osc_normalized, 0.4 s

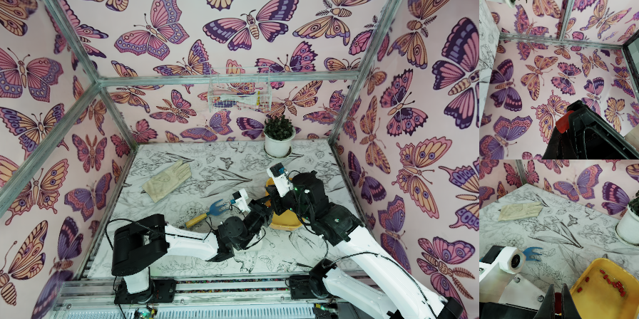R 240 -135 284, 71 51 -49, 58 -81 0, 8. L 222 -149 267, 72 -67 18, -6 19 98, 0. Camera -134 -38 874, 65 0 -76, -2 -100 -2

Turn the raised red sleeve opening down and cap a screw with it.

[0.004, 0.001, 0.003, 0.003, -0.016, -0.011, 0.86, 0.042, 0.029, -0.016, 0.000, 0.000, 0.000, 1.00]
